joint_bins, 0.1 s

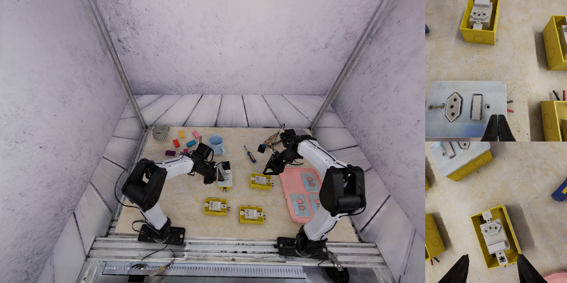R joints 12 99 77 -64 -29 -53, 312 -166 130, 0 47 -88, 90 -39 -21, 49. L joints -27 93 52 -23 38 50, 258 54 92, 2 -71 -71, -100 -5 1, 0. Camera -186 57 890, 65 6 -76, 9 -100 0

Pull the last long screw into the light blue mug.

134 147 151 121 119 110 121 128 128 128 128 128 128 0
